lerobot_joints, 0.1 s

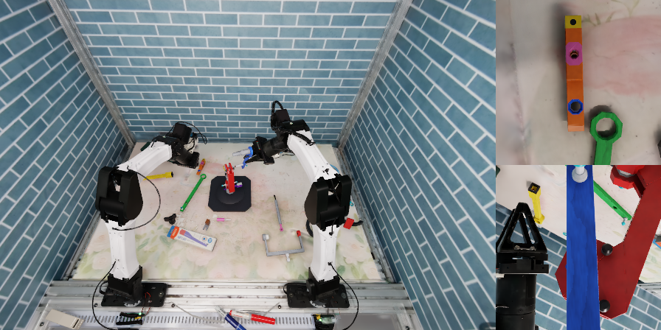R joints 15 117 117 -68 -47 86, 409 -67 245, 6 77 -63, -86 -29 -43, 13. L joints -14 120 102 -45 0 -1, 497 176 117, 44 -12 -89, -23 -97 2, 37. Camera -151 -63 861, 65 -1 -76, 0 -100 1
{"right_j1.pos": 15.1, "right_j2.pos": 116.7, "right_j3.pos": 117.2, "right_j4.pos": -68.0, "right_j5.pos": -46.5, "right_j6.pos": 85.6, "right_grip.pos": 15, "left_j1.pos": -14.2, "left_j2.pos": 119.8, "left_j3.pos": 101.6, "left_j4.pos": -44.7, "left_j5.pos": 0.1, "left_j6.pos": -1.4, "left_grip.pos": 41}

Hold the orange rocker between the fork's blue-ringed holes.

{"right_j1.pos": 15.1, "right_j2.pos": 116.7, "right_j3.pos": 117.2, "right_j4.pos": -68.0, "right_j5.pos": -46.5, "right_j6.pos": 85.6, "right_grip.pos": 0, "left_j1.pos": -14.8, "left_j2.pos": 121.1, "left_j3.pos": 102.7, "left_j4.pos": -45.8, "left_j5.pos": -1.1, "left_j6.pos": -2.0, "left_grip.pos": 41}
